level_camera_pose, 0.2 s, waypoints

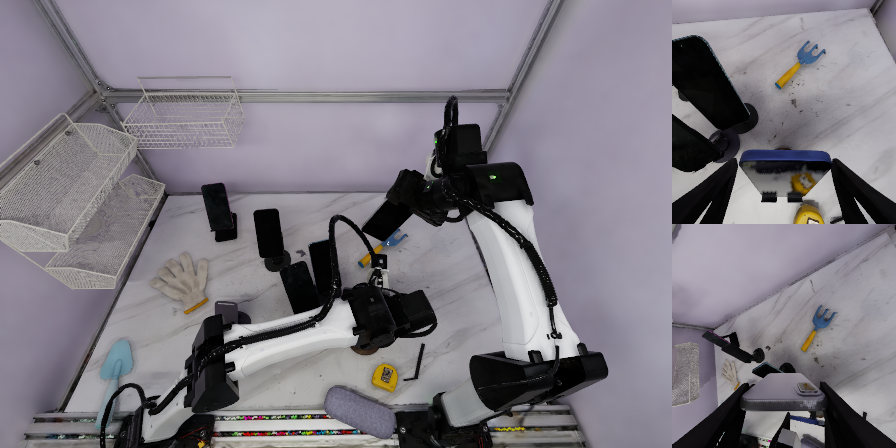R 152 455 439, -27 75 60, 87 46 -18, 71. L 88 637 301, 4 74 67, 100 3 -10, 92. Camera 795, 1 77 64, 100 -1 0
R538614360473575560587546482071 L522659325504574567600503490092

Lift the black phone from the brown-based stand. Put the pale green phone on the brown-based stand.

R538614360473575560587546482058 L520656323505574567599503490092
